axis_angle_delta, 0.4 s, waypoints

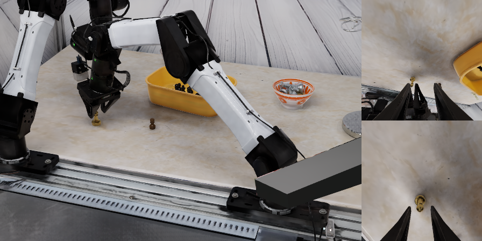R 248 208 44, 19 27 -94, 85 -52 3, 40. L 382 240 110, -16 -9 -98, 50 -87 0, 43. Camera -965 -406 731, 84 27 -47, 30 -95 0

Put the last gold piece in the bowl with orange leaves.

right position: 0.0 0.6 -0.5; rotation: 0.69 0.53 0.50 2.0; gripper: 4.0
left position: 0.0 0.0 0.0; rotation: 0.15 0.57 0.81 0.1; gripper: 4.4
